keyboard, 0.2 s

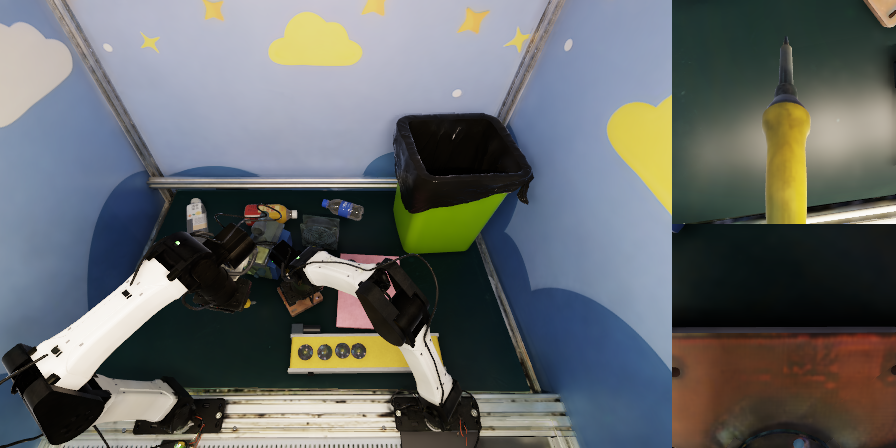R -96 851 434, -13 97 22, 85 0 53, 61. L -224 666 310, 2 99 14, 98 0 -18, 14. Camera 879, 1 77 64, 100 -1 0

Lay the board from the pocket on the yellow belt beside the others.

R> w1 L> x14
